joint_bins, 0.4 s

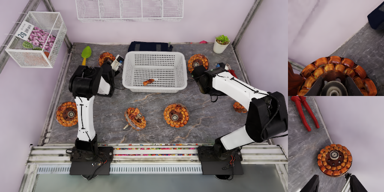R joints 21 84 57 -68 60 39, 264 -359 172, 27 -82 -50, -39 -57 72, 44. L joints -9 128 52 67 -15 46, 536 263 74, 98 10 -14, -3 -68 -73, 31. Camera -189 42 872, 51 1 -86, 0 -100 -2

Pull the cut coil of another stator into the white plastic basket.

128 128 128 128 128 128 122 128 127 128 127 128 128 0
